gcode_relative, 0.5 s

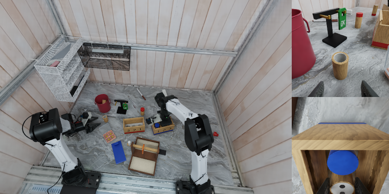R 350 -126 72, 1 0 -100, 95 32 1, 35. L 341 316 46, 58 -78 -24, -80 -59 0, 52. Camera -106 -41 880, 64 4 -77, 9 -100 2

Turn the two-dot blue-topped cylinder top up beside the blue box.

T1 G91 G1 X-1.4 Y-0.8 Z4.2 A-0.1 B0.4 C0.2 S19.8
T2 G91 G1 X0.6 Y-27.6 Z104.8 A-8.6 B10.0 C6.8 S52.2
